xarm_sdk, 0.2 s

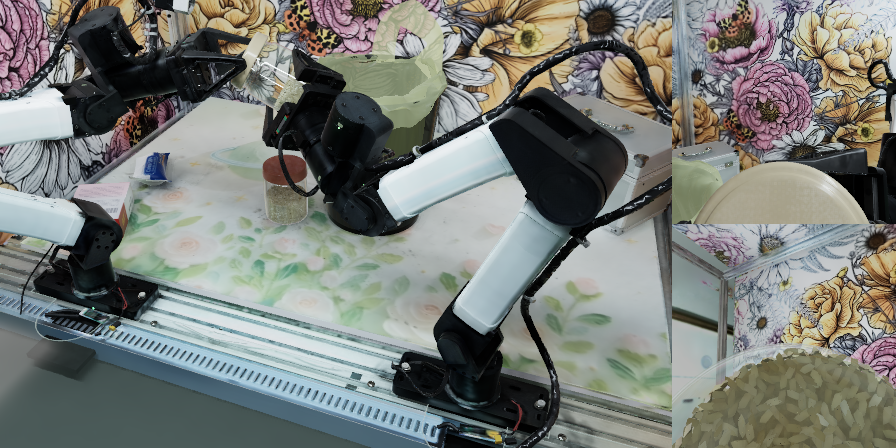R 169 26 340, 66 67 34, -6 49 -87, 80. L 151 81 376, 25 -94 24, -97 -25 1, 79. Camera -580 -327 668, 77 29 -57, 35 -94 0
right.set_servo_cartesian([169.0, 25.6, 340.2, -68.7, 21.4, -36.4])
right.set_gripper_position(719)
left.set_servo_cartesian([151.1, 80.9, 376.2, 2.3, -76.3, 102.5])
left.set_gripper_position(708)

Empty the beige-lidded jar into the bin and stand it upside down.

right.set_servo_cartesian([168.3, 25.6, 339.5, -68.5, 20.8, -35.9])
right.set_gripper_position(353)
left.set_servo_cartesian([152.6, 81.2, 374.8, 40.4, -73.5, 71.7])
left.set_gripper_position(341)
